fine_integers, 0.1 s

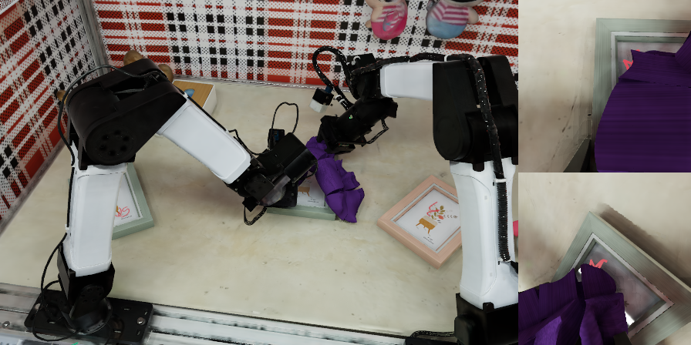R 412 -50 61, 2 56 -83, 57 -69 -45, 13. L 331 34 23, 70 -3 -72, -1 -100 3, 24. Camera -307 -22 694, 71 10 -70, 14 -99 0
41196,-5027,6134,-24505,-7560,-2572,1267,33122,3367,2349,28796,-21,11675,2410

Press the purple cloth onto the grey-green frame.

39784,-4725,4143,-24572,-7521,-1940,0,32983,3452,2177,28872,24,11551,0
